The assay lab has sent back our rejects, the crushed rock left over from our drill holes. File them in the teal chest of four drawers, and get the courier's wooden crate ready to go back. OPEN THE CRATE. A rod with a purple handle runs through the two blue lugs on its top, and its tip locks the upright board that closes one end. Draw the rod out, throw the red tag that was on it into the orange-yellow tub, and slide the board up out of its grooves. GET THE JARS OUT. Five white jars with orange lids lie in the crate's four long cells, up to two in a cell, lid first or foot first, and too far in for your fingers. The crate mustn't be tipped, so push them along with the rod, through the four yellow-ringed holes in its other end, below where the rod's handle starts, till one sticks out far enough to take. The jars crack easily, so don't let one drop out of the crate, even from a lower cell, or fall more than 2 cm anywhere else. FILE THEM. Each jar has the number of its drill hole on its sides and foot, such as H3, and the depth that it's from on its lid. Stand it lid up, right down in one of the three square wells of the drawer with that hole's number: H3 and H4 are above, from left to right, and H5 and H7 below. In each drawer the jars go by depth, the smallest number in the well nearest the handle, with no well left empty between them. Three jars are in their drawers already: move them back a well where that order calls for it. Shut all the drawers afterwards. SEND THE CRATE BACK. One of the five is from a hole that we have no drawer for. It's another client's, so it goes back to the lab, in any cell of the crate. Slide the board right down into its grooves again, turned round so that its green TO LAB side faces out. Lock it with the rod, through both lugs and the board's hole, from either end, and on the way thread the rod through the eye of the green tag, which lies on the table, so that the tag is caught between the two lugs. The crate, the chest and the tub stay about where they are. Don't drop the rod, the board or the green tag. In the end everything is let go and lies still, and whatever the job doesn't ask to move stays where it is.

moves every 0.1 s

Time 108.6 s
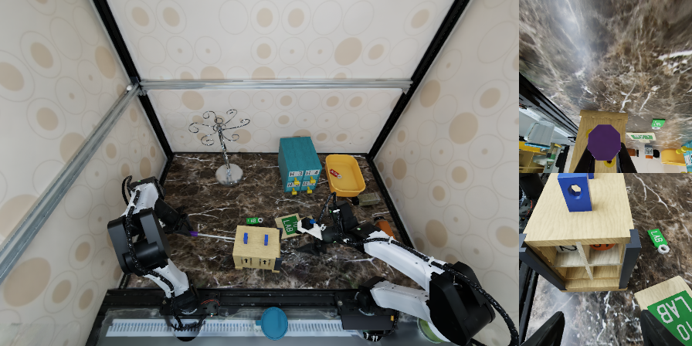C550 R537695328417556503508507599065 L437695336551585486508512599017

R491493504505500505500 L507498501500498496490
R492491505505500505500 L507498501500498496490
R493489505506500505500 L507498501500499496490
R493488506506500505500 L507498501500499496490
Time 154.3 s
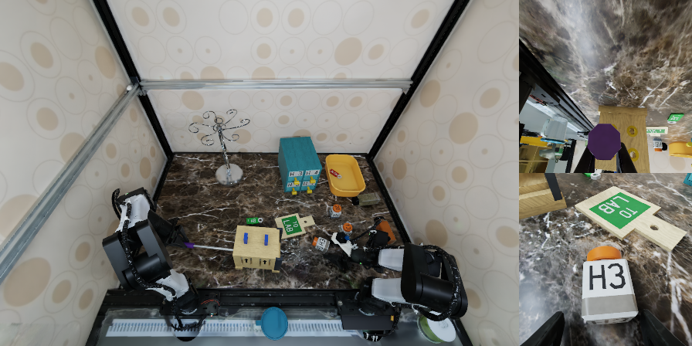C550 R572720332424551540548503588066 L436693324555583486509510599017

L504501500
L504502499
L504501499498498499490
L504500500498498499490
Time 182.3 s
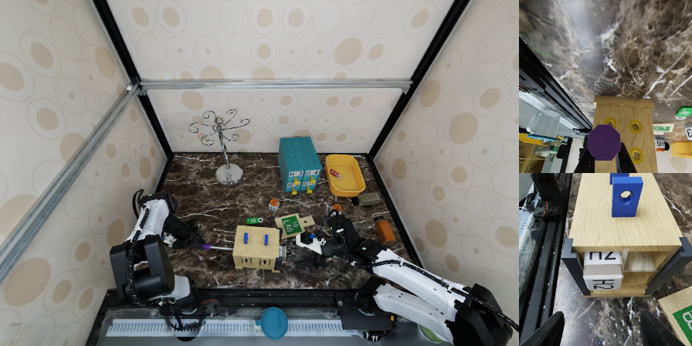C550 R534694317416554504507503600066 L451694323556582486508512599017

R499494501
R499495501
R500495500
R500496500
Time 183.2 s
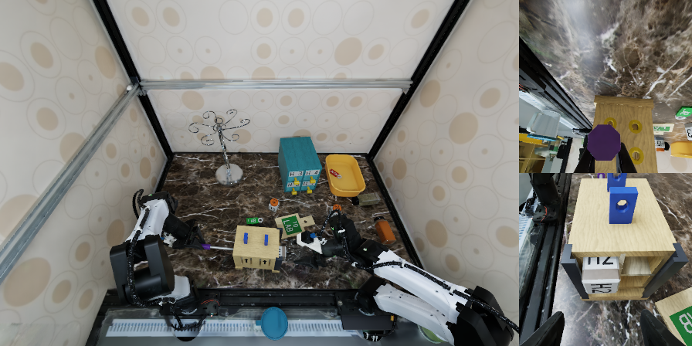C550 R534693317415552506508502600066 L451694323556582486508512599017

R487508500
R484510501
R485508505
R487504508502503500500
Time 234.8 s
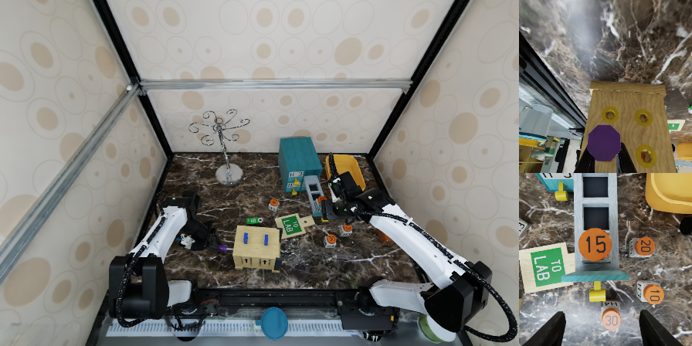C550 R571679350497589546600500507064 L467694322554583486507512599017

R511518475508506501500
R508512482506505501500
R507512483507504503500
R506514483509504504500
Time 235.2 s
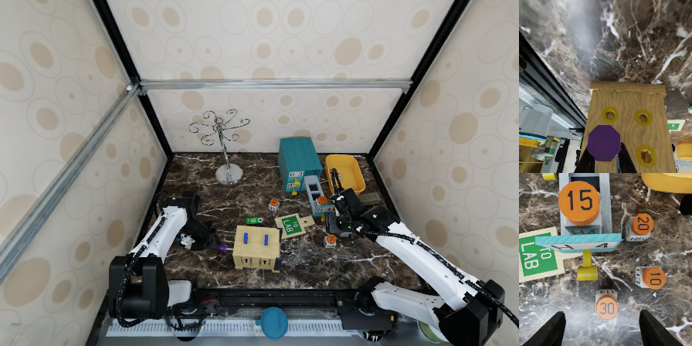C550 R574686341498588548600500505064 L467694322554583486507512599017

R507520477508503504500
R505511484507503503500
R503509494505503502500
R502511499503502501500
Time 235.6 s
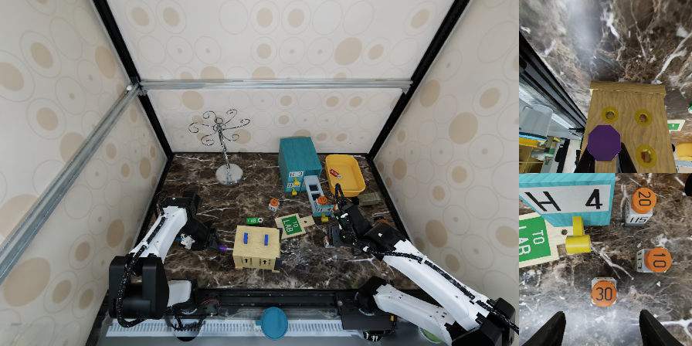C550 R576693335497587549600501505064 L467694322554583486507512599017

R503515498501502500500
R503513498
R502508499502501501500
R501506500502501502500
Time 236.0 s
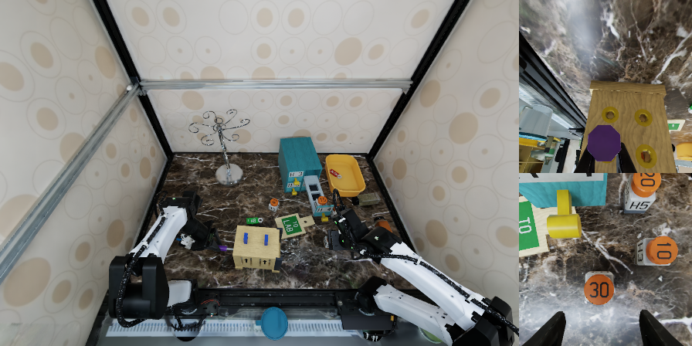C550 R577698333499588547600499505064 L467694322554583486507512599017

R501505501
R500505500
R500506500502500502500
R500506499501500501500
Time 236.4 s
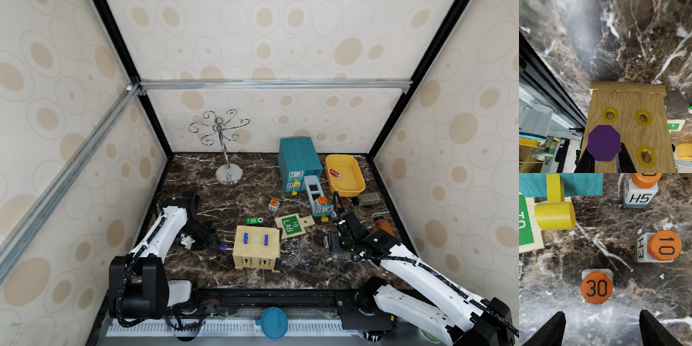C550 R578700332499589546600499504064 L467694322554583486507512599017

R499503501
R499501502
R498500502
R498500502
R499500501
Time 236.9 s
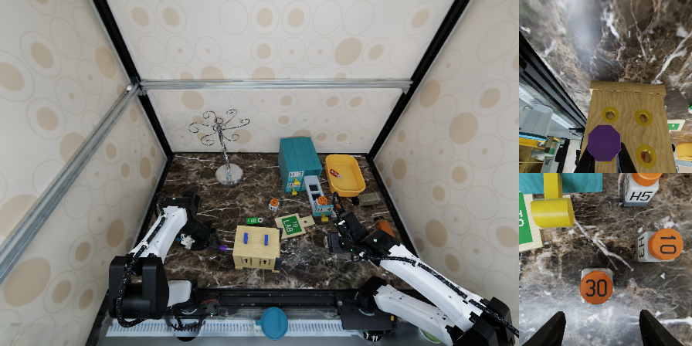C550 R578701332499589546600499504064 L467694322554583486507512599017

hold
hold
R499499501
R499498501
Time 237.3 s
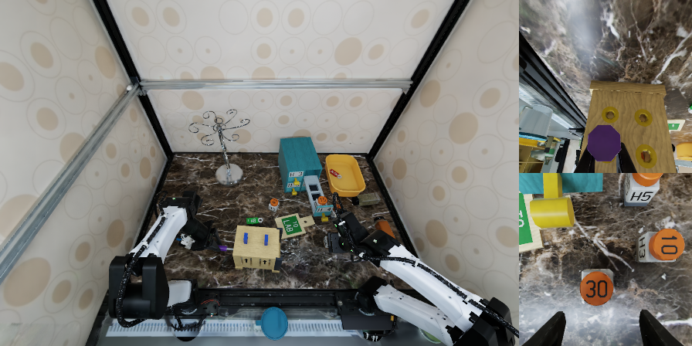C550 R577701332498588547600500504064 L467694322554583486507512599017

R499498501
hold
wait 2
R499508504
R497514507
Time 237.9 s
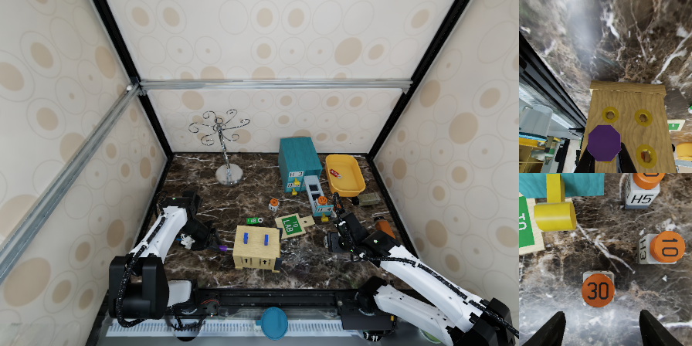C550 R577702333498588548600500504064 L467694322554583486507512599017

R496518508
R496516509
R496512510501501501500
R497509510
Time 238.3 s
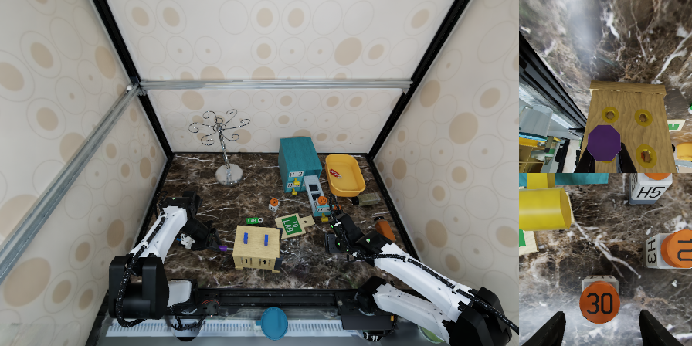C550 R576707334498588547600500504064 L467694322554583486507512599017

R497509508
R498506506
R498506505
R499507505
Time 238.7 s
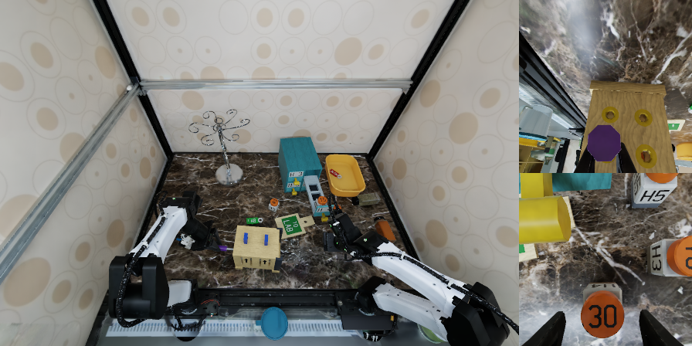C550 R576709336498588548600501503064 L467694322554583486507512599017

R500510505
R500508503
R500505502
R499502502
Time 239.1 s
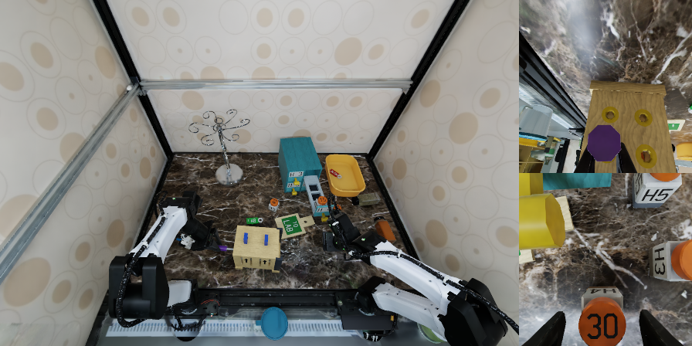C550 R576710337498588548600501503064 L467694322554583486507512599017

R500502501
R500503500
R501503499499500499492
R501503499499500499492
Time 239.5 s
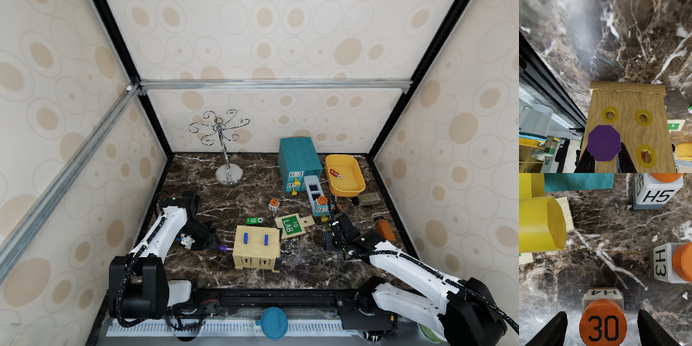C550 R576711337498588548600501503059 L467694322554583486507512599017

R501502499499500500484
R500501500499500500484
R500500500500500500484
R500500500500500500484
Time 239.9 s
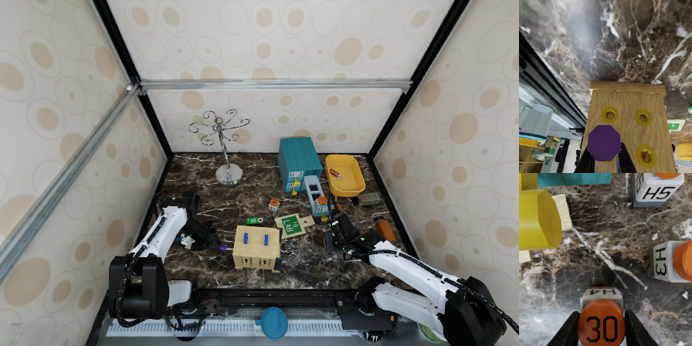C550 R576711337498588547600501503037 L467694322554583486507512599017

R500499500500500500484
R500499500500500500484
R500499500500500500492
R500499500500500500492
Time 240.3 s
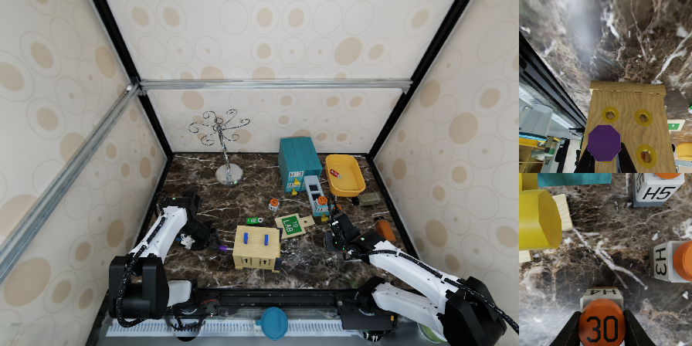C550 R576711337498588547600501503036 L467694322554583486507512599017

R500499500500500500492
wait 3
R506487489495499497490
R512475478490499494490
R509452476491497494490
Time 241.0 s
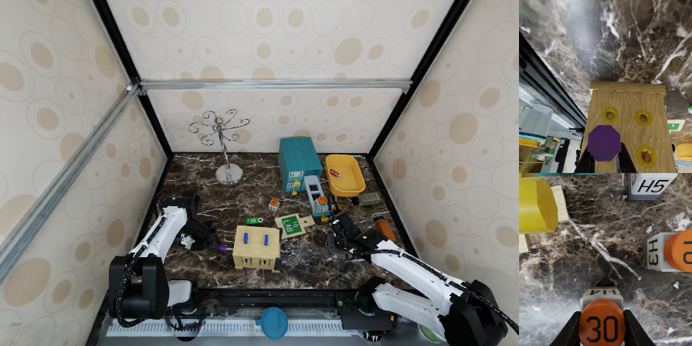C550 R577707334500590543600498503036 L467694322554583486507512599017

R503436480494495496490
R499430490497495499490
R498432497497496499490
R496437509498496500490
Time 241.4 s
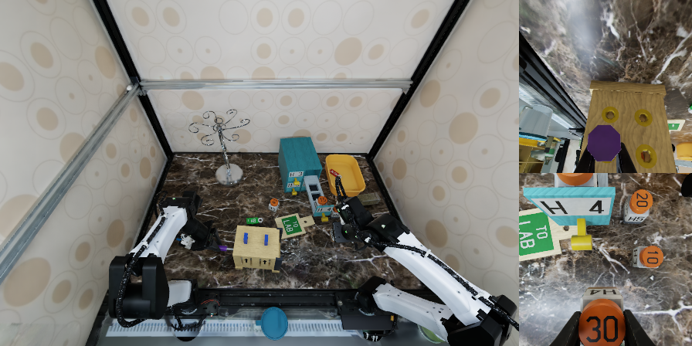C550 R575683335497590544600500507036 L467694322554583486507512599017

R493440519499496501490
R492448534502497502490
R490452544504497502490
R489465546505497502490
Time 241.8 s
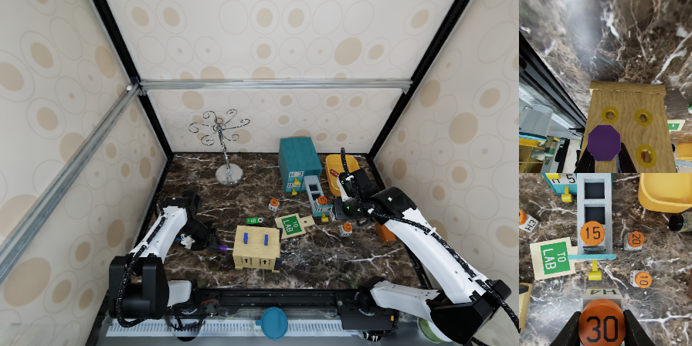C550 R572666347495588546600502508036 L467694322554583486507512599017

R488474544505496502490
R489479541506497502490
R490482534506497502490
R489483539508498503490
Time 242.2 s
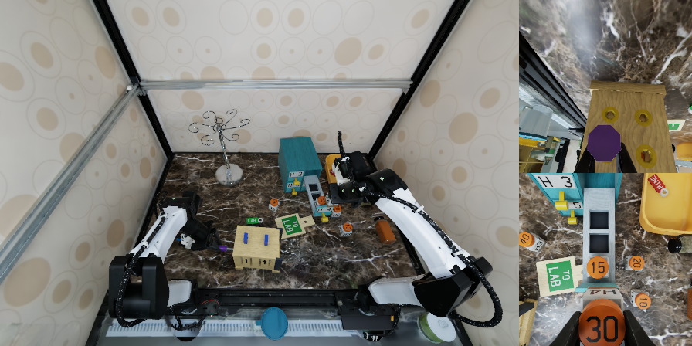C550 R570662358493588548599502511036 L467694322554583486507512599017

R489486543508498503490
R489486551508499503490
R489487544508499503490
R488495542508499504490
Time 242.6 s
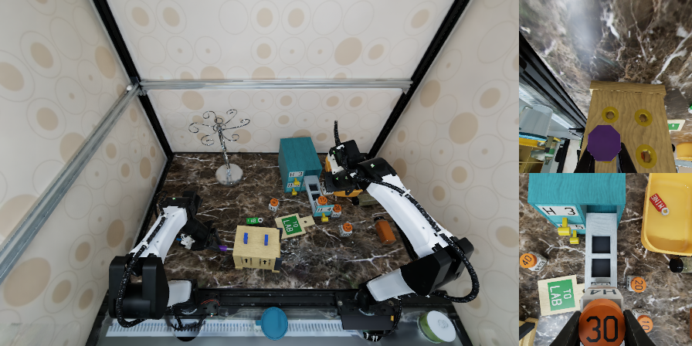C550 R568662370493586550599502511036 L467694322554583486507512599017

R487503540507499504490
R486509545506500504490
R487507540506500504490
R486508540512500509490
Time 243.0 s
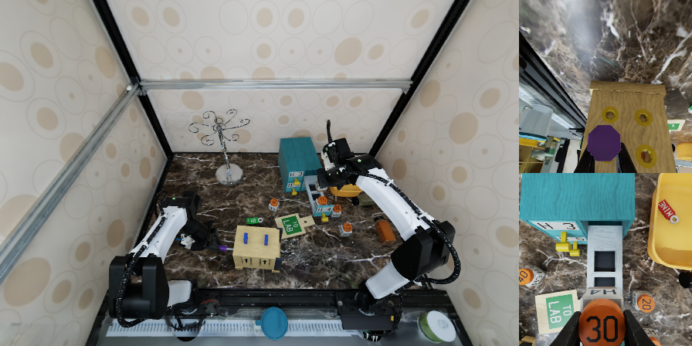C550 R565669379491586550599504511035 L467694322554583486507512599017

R485508540518501514490
R488506533517501513490
R494505516513501510490
R498496506512501508490
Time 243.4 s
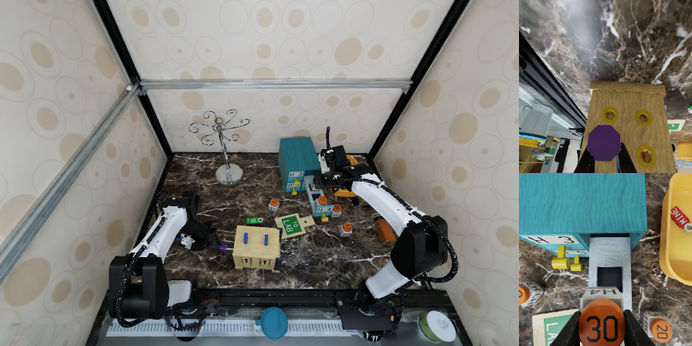C550 R564678384487583555599509511035 L467694322554583486507512599017

R502496498510502506490
R502491499508502505490
R501490501508502505490
R501492502507502505490
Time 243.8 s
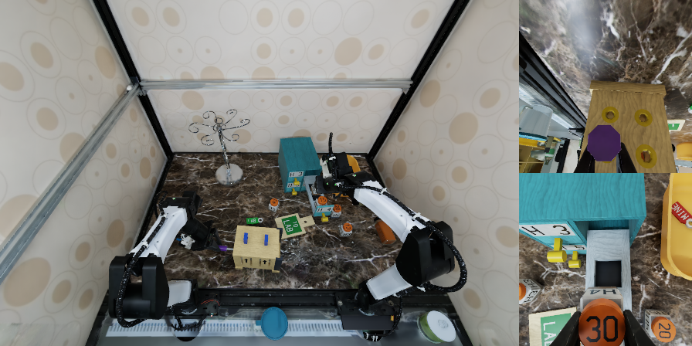C550 R565681382486581557599510511035 L467694322554583486507512599017

R502496499506502504490
R502495499505502504490
R501493501506502504490
R501492502506502504490
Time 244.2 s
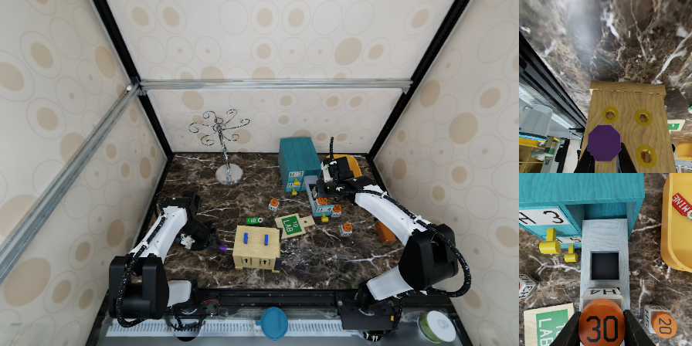C550 R566684379486582556599510510035 L467694322554583486507512599017

R501492501506502504490
R501492501506502504490
R501491502506502504490
R500489504506502504490
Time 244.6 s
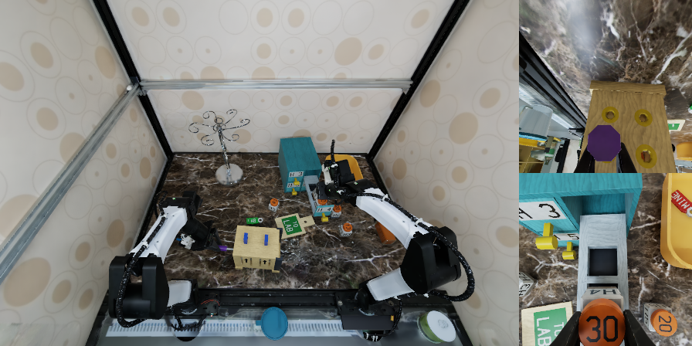C550 R567685378486581557599510510035 L467694322554583486507512599017

R499489505505501503490
R499489505505501503490
R499489504505501503490
R499489505505501503490
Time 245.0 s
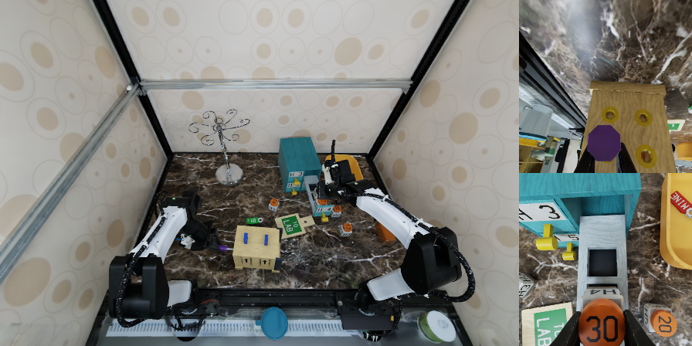C550 R567684378486580558599511510035 L467694322554583486507512599017

R499490504504501503490
R499492504503501502490
R499496502
R499498501
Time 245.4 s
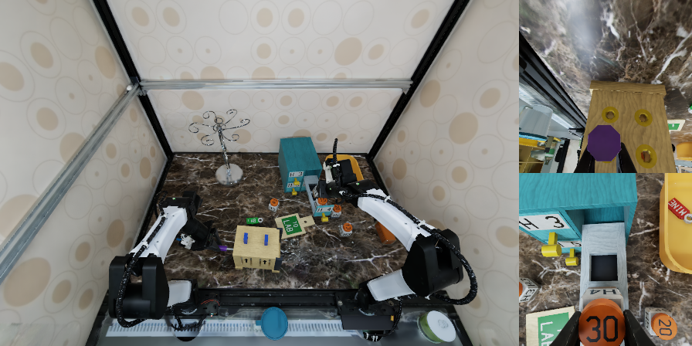C550 R567683379485579560599512509035 L467694322554583486507512599017

hold
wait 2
R499502501
R498505502
R498507502500500499490
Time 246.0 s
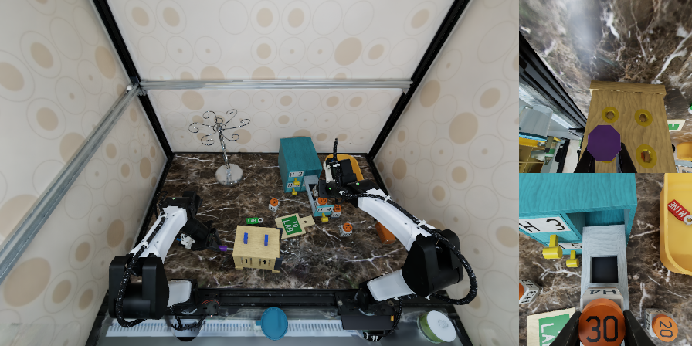C550 R566682380484578561599513509035 L467694322554583486507512599017

R498511500
R499515498497500498490
R500514498497500498490
R500511499497500498490
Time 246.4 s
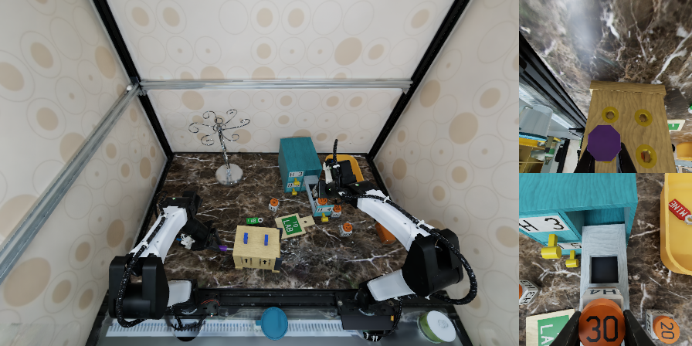C550 R566683380484578561599513509035 L467694322554583486507512599017

R500510499
R500510499
R500510499
R500510499
R500510499
R500509499
R500507499
R500504499
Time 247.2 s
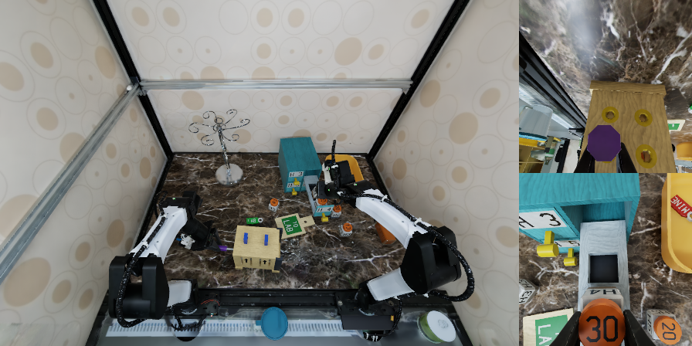C550 R566685380485579560599512509035 L467694322554583486507512599017

R501503499
R501502499
R501502499
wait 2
R504498497501499501490
R507496495
R509497491
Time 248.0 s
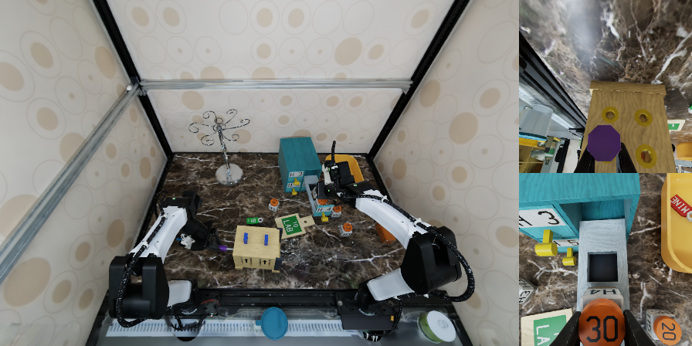C550 R567686380485579560599512509035 L467694322554583486507512599017

R511498488501498500490
R509497490
R508494493
R508499491496500496490
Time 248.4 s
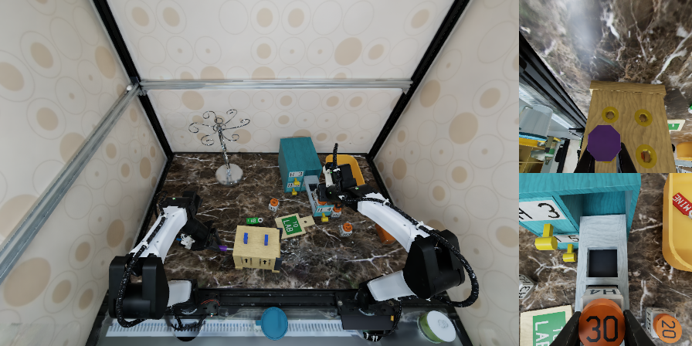C550 R567687378483578560599513511035 L467694322554583486507512599017

R508504488492501492490
R508506487487501488490
R509508487483501483490
R508508491484501485490
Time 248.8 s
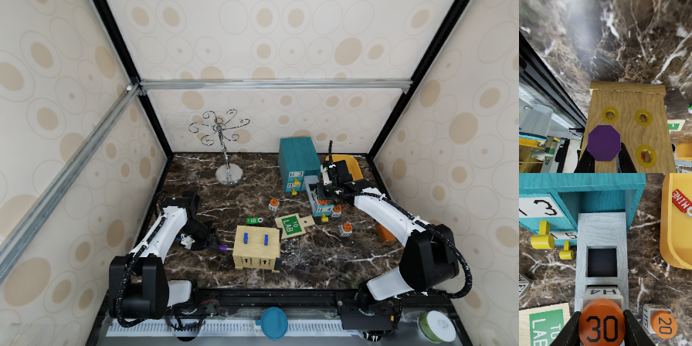C550 R566687379489583555599507510035 L467694322554583486507512599017

R507508492487501489490
R507507493490501492490
R506506495492501494490
R505505497493501495490
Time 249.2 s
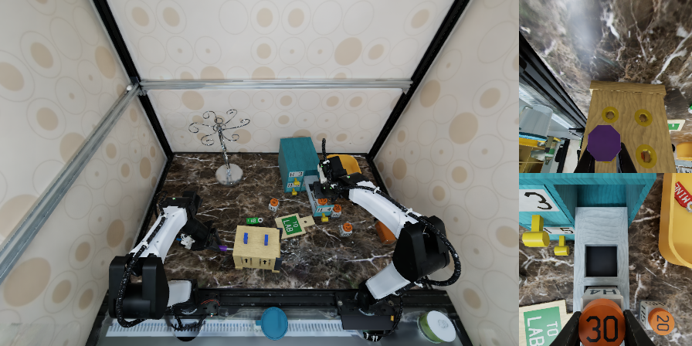C550 R566688380493586550599502510035 L467694322554583486507512599017

R503504498494501496490
R502503500495501497490
R502503500496501497490
R502502499496501498490
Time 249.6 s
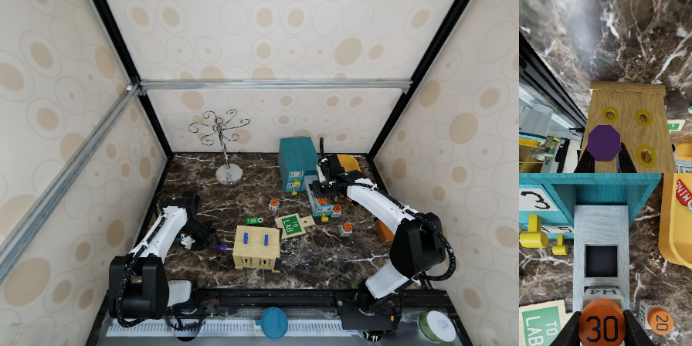C550 R566688380494588548600501510035 L467694322554583486507512599017

R503502498497501498490
R503502498497501498490
R503502498497501498490
R503502498497501498490
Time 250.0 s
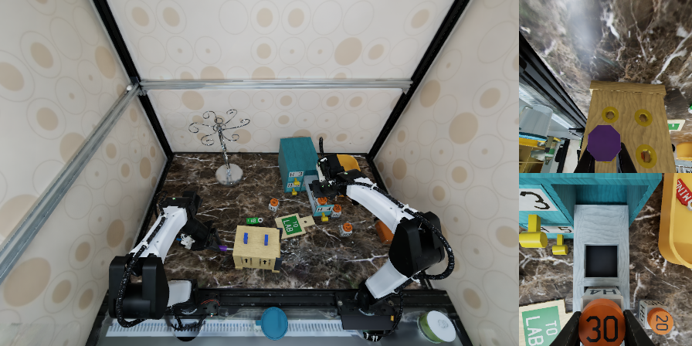C550 R566688380495588547600501510035 L467694322554583486507512599017

R503502498
R503502497
R503502497
R503502497
R503502497
R503502498
R502502498
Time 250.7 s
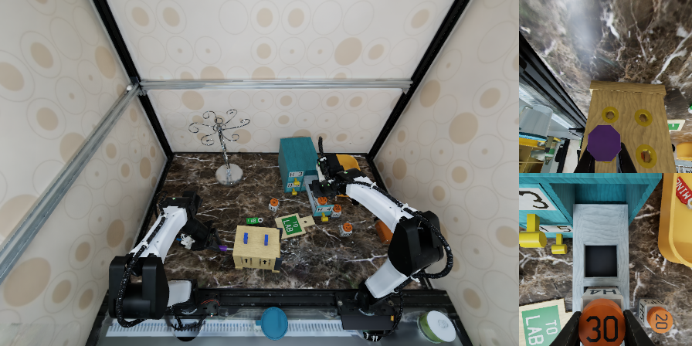C550 R566688380495588546600500509035 L467694322554583486507512599017

R502502498
R502502498
R502502499
R502501499
hold
R501501499500500500520
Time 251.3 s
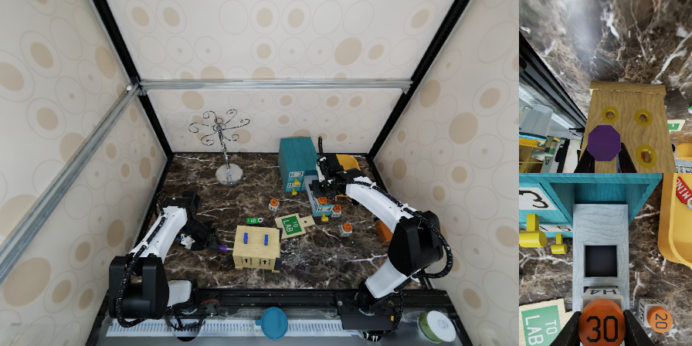C550 R566688380496589546600500509038 L467694322554583486507512599017

R500501499500499500520
R499500500500499501514
R495497504502498503500
R494497505503498503500
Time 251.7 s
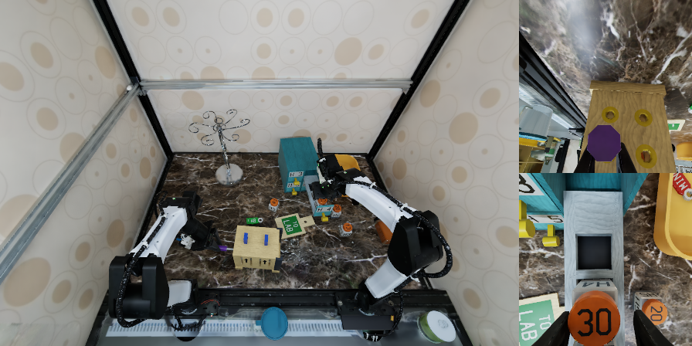C550 R567689378499590543600497508054 L467694322554583486507512599017

R494497505503498503500
R496487497501499503500
R500476489499500502500
R500457487505502502492
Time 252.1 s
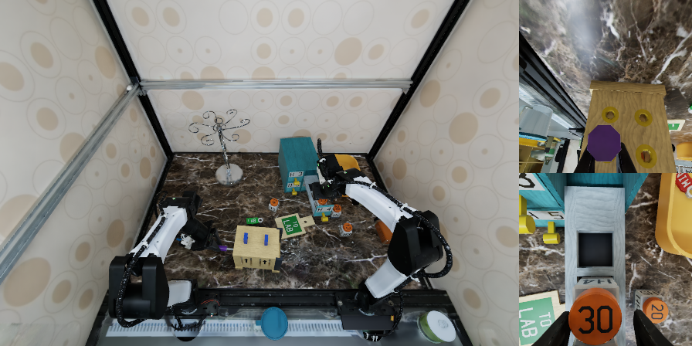C550 R567689377499591542600497509052 L467694322554583486507512599017

R499438489512504503492
R499438482522505505491
R498447474527505506500
R501466468527505507500
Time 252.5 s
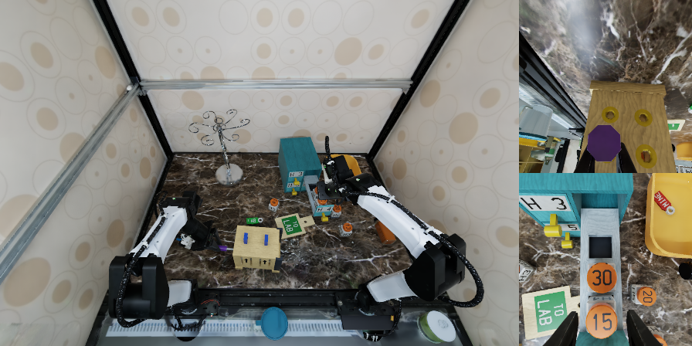C550 R566675369496582557600499508042 L467694322554583486507512599017

R502478471526505507500
R501480477527506508500
R500478479528505509500
R501489483523504507500
